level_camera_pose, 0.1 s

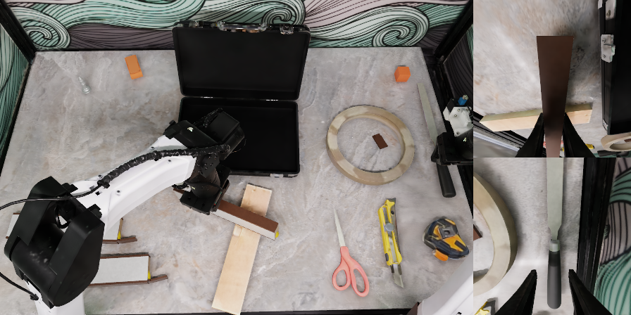R 491 800 401, 1 98 20, 100 -1 1, 44. L -49 775 281, 11 99 -4, 43 -1 90, 22. Camera 840, 0 89 45, 100 0 0
R623700350501598520600499501044 L488694320511599496543499590022

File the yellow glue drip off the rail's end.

R623703351502598521600498499044 L488695320508600497543499590000
